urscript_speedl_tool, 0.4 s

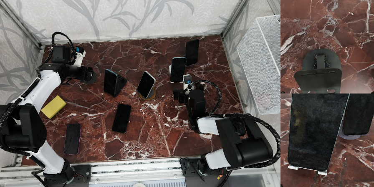R 214 786 380, -3 40 92, 98 -18 11, 91. L -301 756 446, 14 86 50, 97 -1 -26, 90. Camera 864, -2 92 39, 100 2 0

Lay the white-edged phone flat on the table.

speedl(in_tool([0.000, 0.000, 0.000, 0.00, 0.00, 0.00]), a=5) # right
rq_move(0) # right
speedl(in_tool([-0.038, 0.195, -0.098, -0.29, 0.51, 0.37]), a=5) # left
rq_move(1) # left
